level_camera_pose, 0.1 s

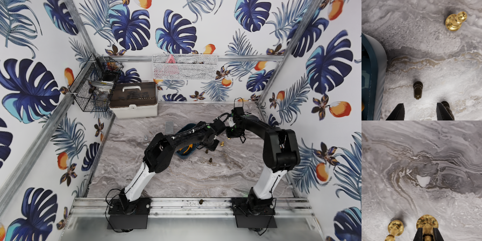R 313 808 533, -3 96 28, 99 0 10, 11. L 164 791 448, 20 95 23, 82 -3 -58, 36. Camera 875, 0 78 63, 100 1 0
R578702383497596528599500510011 L541698362520595523582497442036

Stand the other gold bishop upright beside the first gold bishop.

R579702385498595530600499510000 L540700362517595525583499445035
